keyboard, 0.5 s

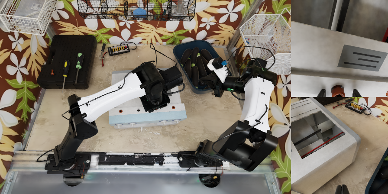R 250 585 399, -72 50 47, 55 1 83, 0. L 54 643 298, 14 99 5, 93 -15 34, 30. Camera 834, 1 88 48, 100 -1 0

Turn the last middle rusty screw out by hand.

L> a1 f1 s1 i8 e59 j4
